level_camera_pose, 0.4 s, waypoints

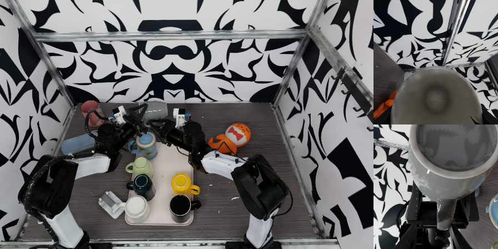R -129 643 506, -87 -2 49, 7 98 18, 44. L -159 649 578, 61 -14 78, -6 -99 -13, 80. Camera 897, 0 78 62, 100 0 0
R468661377413498549507598518044 L460662394561486578494401487080

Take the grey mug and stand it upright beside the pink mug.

R481666366410512541525592529044 L446663406559508580527404490063
